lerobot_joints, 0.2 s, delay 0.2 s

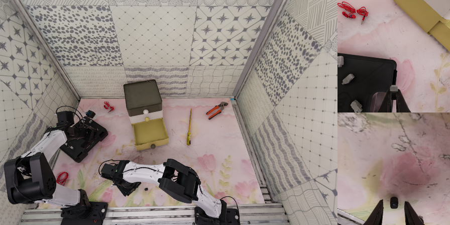R joints 76 127 96 -58 2 28, 104 101 23, 1 0 -100, 74 -67 0, 31. L joints 17 86 55 -29 24 33, 362 340 115, 55 -27 -79, -40 -92 4, 9. Camera -91 -79 908, 61 2 -79, 4 -100 1
{"right_j1.pos": 76.1, "right_j2.pos": 126.8, "right_j3.pos": 95.8, "right_j4.pos": -58.4, "right_j5.pos": 1.5, "right_j6.pos": 27.7, "right_grip.pos": 33, "left_j1.pos": 16.8, "left_j2.pos": 86.5, "left_j3.pos": 55.0, "left_j4.pos": -28.5, "left_j5.pos": 23.9, "left_j6.pos": 33.3, "left_grip.pos": 9}

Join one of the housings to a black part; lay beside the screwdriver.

{"right_j1.pos": 75.8, "right_j2.pos": 127.5, "right_j3.pos": 94.8, "right_j4.pos": -57.1, "right_j5.pos": 0.7, "right_j6.pos": 27.4, "right_grip.pos": 34, "left_j1.pos": 16.8, "left_j2.pos": 86.5, "left_j3.pos": 55.0, "left_j4.pos": -28.5, "left_j5.pos": 23.9, "left_j6.pos": 33.3, "left_grip.pos": 0}
